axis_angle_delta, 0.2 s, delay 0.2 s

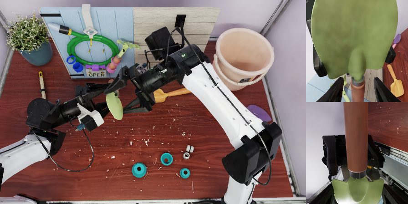R 276 52 292, -33 83 -45, -38 -55 -74, 70. L 309 70 265, 34 -93 15, -48 -31 -82, 50. Camera -7 -7 861, 44 -6 -90, -2 -100 5

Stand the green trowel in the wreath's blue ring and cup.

right gripper: 2.9
left position: 0.5 -0.3 0.1; rotation: -0.16 -0.13 0.98 1.1; gripper: 5.1
